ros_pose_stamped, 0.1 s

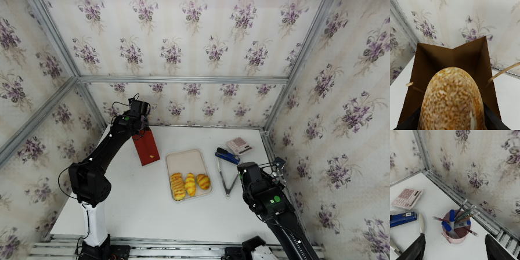R 227 -361 278, 62 -63 -46, -71 -71 0, 70. L 548 240 258, 72 34 -60, 38 -92 -6, 55. Camera -87 -67 873, 68 0 -73, 1 -100 1
right_pose: {position: {x: 0.2273, y: -0.3606, z: 0.2783}, orientation: {x: 0.790, y: -0.327, z: 0.478, w: 0.200}}
right_gripper: {position: 0.0696}
left_pose: {position: {x: 0.5475, y: 0.2402, z: 0.2582}, orientation: {x: -0.881, y: -0.159, z: -0.432, w: 0.114}}
left_gripper: {position: 0.0548}

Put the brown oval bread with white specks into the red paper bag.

right_pose: {position: {x: 0.2273, y: -0.3608, z: 0.2786}, orientation: {x: 0.790, y: -0.327, z: 0.478, w: 0.201}}
right_gripper: {position: 0.0700}
left_pose: {position: {x: 0.5472, y: 0.2399, z: 0.2693}, orientation: {x: -0.874, y: -0.161, z: -0.449, w: 0.091}}
left_gripper: {position: 0.0717}
